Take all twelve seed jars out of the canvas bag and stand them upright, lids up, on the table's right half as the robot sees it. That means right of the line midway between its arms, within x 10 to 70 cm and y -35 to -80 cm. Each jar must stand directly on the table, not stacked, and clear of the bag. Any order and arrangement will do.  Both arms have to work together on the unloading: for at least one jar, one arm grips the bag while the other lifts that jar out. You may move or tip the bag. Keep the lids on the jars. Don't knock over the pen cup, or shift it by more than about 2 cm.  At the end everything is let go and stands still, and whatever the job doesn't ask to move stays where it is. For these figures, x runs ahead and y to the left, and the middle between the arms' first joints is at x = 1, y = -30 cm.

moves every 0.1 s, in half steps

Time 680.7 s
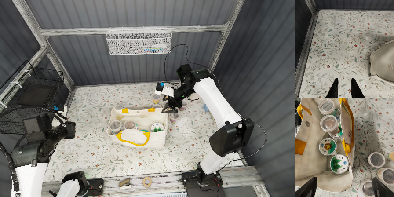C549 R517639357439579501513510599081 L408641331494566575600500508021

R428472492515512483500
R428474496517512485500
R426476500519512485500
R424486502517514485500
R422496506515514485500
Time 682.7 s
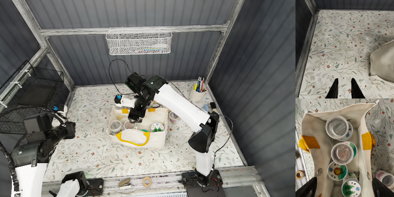C549 R480643346460592506515500599081 L408641331494566575600500508021

R475492511510504501500
R474492509510504501500
R472492506510504501500
R477492509510504501500
R483490511510504501500
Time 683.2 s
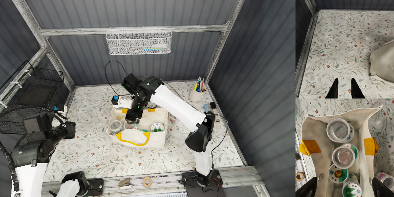C549 R477644345461592506515499599081 L408641331494566575600500508021

R487488511510504501500
R489488511510504503500
R489488511510504503500
R487488511510504503500
R487488509508502502500
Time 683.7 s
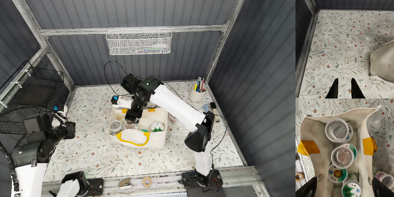C549 R477643346462592508516498599081 L408641331494566575600500508021

R489490509506502504500
R494496508
R498500506
hold
hold
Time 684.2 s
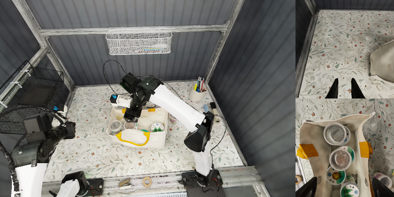C549 R476642347461591511517495598081 L408641331494566575600500508021

hold
hold
hold
R502504498
R502504498
hold
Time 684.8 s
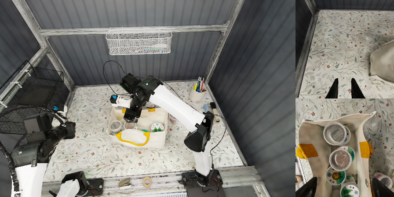C549 R476643347461591511517496598081 L408641331494566575600500508021

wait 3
R488500493502500498500
R475500487504498496500
R451508479504496492500
R433520474507496490500
R433542476503496486500
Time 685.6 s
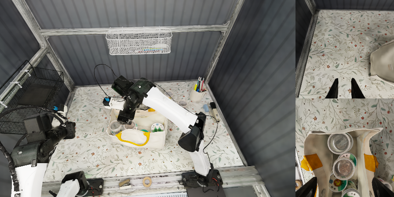C549 R467644344461592512514493599081 L408641331494566575600500508021

R443558483501498484500
R452564495501500484500
R458568502501500486500
R466564504499500488500
R470556506501498490500
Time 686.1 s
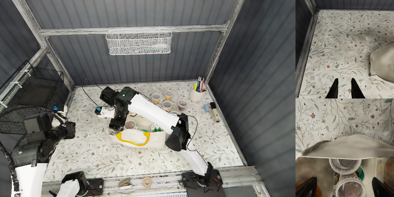C549 R458658343470595509511494599081 L408641331494566575600500508021

R478532505
R480524503502498496500
R480522503
R482520501
R486526499
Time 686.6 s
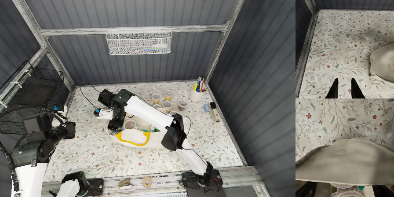C549 R455662344471595509511494599081 L408641331494566575600500508021

R488530499500498496500
R490528497
R490528497
R492530498500498494500
R492526496
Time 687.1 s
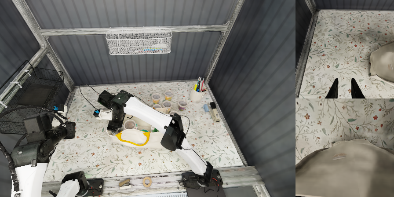C549 R454665345471595509511494599081 L408641331494566575600500508021

R494528496500498494500
R494532496500500494500
R494532496500500494500
R494532496500500494500
R496526496498498494500
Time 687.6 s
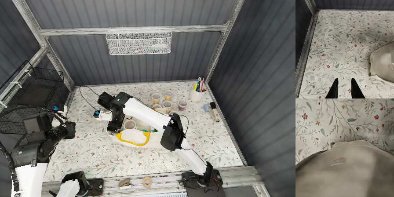C549 R453667345472595510511494599081 L408641331494566575600500508021

R498524494498498494500
R500522492498498492500
R500522492498498492500
R500522492498498492494
R500522492498498492494
R500520492498498494489
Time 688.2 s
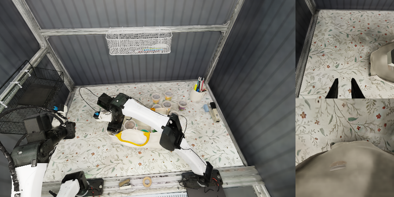C549 R453669345473596509511494599075 L408641331494566575600500508021

R502506494500498496489
R502494494500498498489
R502492496500500500489
R502492498500500500494
R500492498500500502494
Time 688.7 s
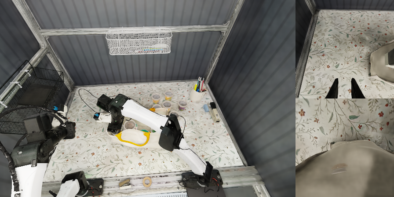C549 R453671345475596509511494599069 L408641331494566575600500508021

R500492498500500502494
R500492498500500502504
R500494498
R500494498
R500494498
R500494498
R500494498
R500494498
R500494498
R500494498
R500494498
R500494498
R500494498
R506484496
R510474495
R512460493
R512452493
R512444493502500506500
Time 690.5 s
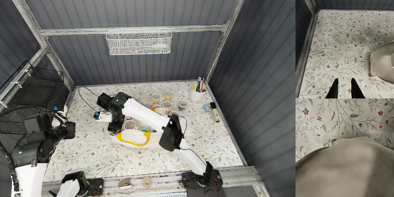C549 R454666343475597508510494599069 L408641331494566575600500508021

R510448493503500510500
R512446495503502512500
R508440498505502514500
R504432502507504518500
R506432502507504518500
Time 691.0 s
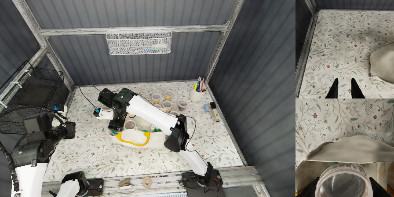C549 R457657341470595510510493599069 L408641331494566575600500508021

R518422503511506519500
R528414505513506519500
R545408512517508519500
R559404521519508519500
R569418530521510515500
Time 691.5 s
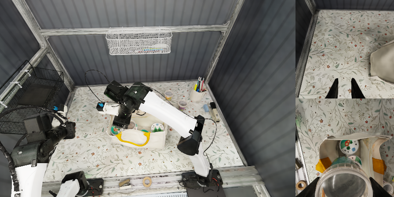C549 R466638337460590515513489599069 L408641331494566575600500508021

R568428538521510513500
R568446540522510509500
R564456539520508507500
R566464534518508505500
R570466534518508505500
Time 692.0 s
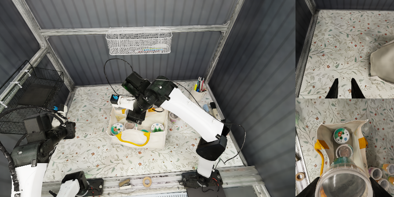C549 R482627337457587523518484597069 L408641331494566575600500508021

R575472528518506505500
R577476526516506505500
R575478524516506505500
R573480524516504503500
R571486520514504503500
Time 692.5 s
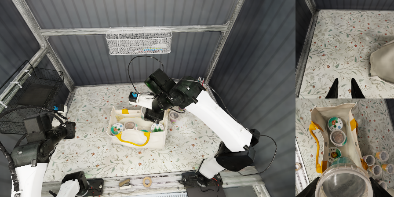C549 R500622337457585529523479595069 L408641331494566575600500508021

R573490518512502501500
R575496514508502500500
R576496510508500500500
R574502508508500500500
R574506506506498498500
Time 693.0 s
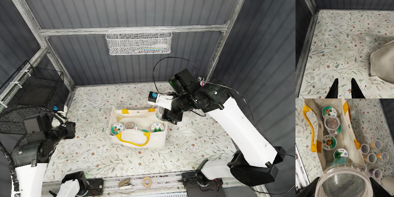C549 R518621336457584534526476593069 L408641331494566575600500508021

R572514506506498498500
R572520508506496498500
R568530508506496496500
R566534510506494496500
R559542511504492494500
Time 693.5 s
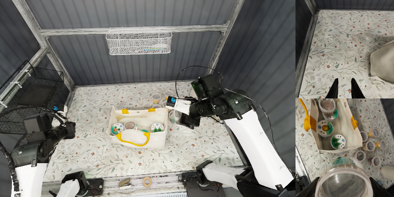C549 R533625334460584537529474592069 L408641331494566575600500508021

R557548513502492494500
R553556513500490494500
R551560513500490494500
R549562513498488492500
R549562515498488492500
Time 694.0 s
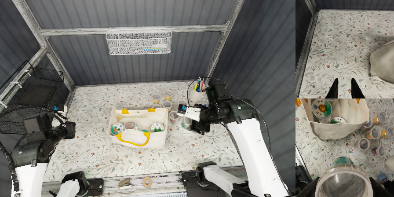C549 R547636332464587534530476592069 L408641331494566575600500508021

R549564515496488492500
R551568513494488492500
R551568513494488492500
R551568513494488492500
R553568513494488492500
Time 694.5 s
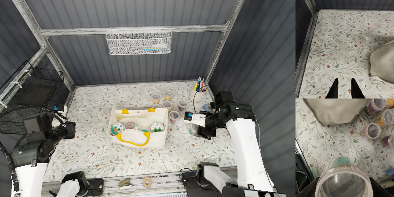C549 R559651331470592526527482595069 L408641331494566575600500508021

R555570513494488492500
R555574515492488492500
R555576513492488492500
R557580513493490490500
R559582511491492489500
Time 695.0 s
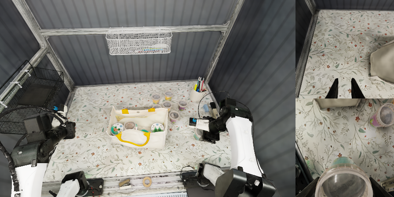C549 R568664331472594519524488596069 L408641331494566575600500508021

R556586509491492487500
R554588509493492488500
R546582510497494490500
R539576512499496490500
R531552514500496492500
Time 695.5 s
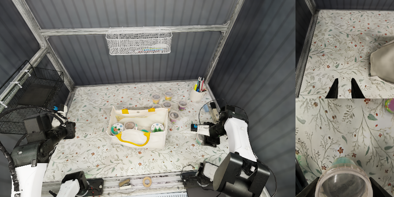C549 R574679331475596514521492597069 L408641331494566575600500508021

R525546515502498494500
R523544515502500494500
R518540509
R516538507
R516536505
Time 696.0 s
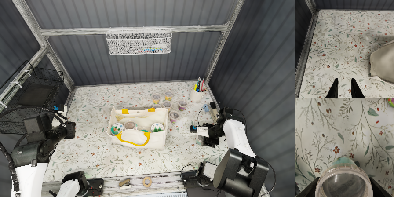C549 R575683333477596516520489597069 L408641331494566575600500508021

R514532503
R512530499
R512530497
R510528495
R508528492494500500500
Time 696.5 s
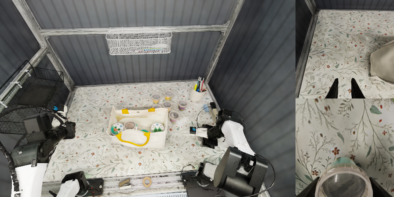C549 R576687333477596517520488597069 L408641331494566575600500508021

R508528492492500500500
R507530488490500501500
R505530484490500501500
R507524486490500501500
R509520490492500500500
